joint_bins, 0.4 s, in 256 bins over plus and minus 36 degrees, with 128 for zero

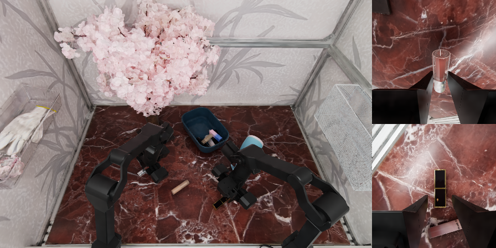R joints 31 100 63 -58 -20 -96, 212 -109 49, -23 26 -94, 80 59 -3, 40. L joints -23 112 84 -70 -16 24, 319 219 62, -2 31 -95, -75 -63 -19, 18. Camera -113 56 874, 64 -1 -77, 0 -100 1

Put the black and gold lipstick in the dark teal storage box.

128 128 128 128 128 128 121 124 133 138 134 130 120 34
